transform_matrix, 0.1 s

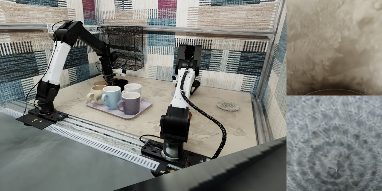R 513 -216 14, 4 10 -99, 91 -42 0, 93. L 432 254 20, 15 -12 -98, -61 -79 0, 93. Camera -446 -425 395, 82 42 -38, 46 -89 0
right matrix: 0.418 0.908 0.043 0.513 0.902 -0.420 0.097 -0.216 0.106 -0.002 -0.994 0.014; gripper: 0.093
left matrix: 0.778 -0.610 0.147 0.432 -0.599 -0.792 -0.115 0.254 0.187 0.001 -0.982 0.020; gripper: 0.093

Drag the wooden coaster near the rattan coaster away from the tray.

right matrix: 0.428 0.903 0.036 0.505 0.900 -0.430 0.073 -0.188 0.082 0.001 -0.997 0.015
left matrix: 0.872 -0.490 -0.014 0.396 -0.490 -0.872 -0.001 0.279 -0.011 0.008 -1.000 0.017
